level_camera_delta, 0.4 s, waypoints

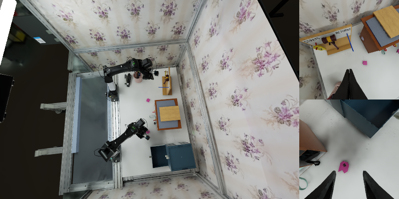R -44 1201 -8, 51 82 -26, -59 11 -80, 58. L 22 992 476, 58 79 -19, -30 -1 -95, 0. Camera 1279, 0 96 27, 100 0 0

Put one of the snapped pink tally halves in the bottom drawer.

R499499535498522515501 L500500500500500500500
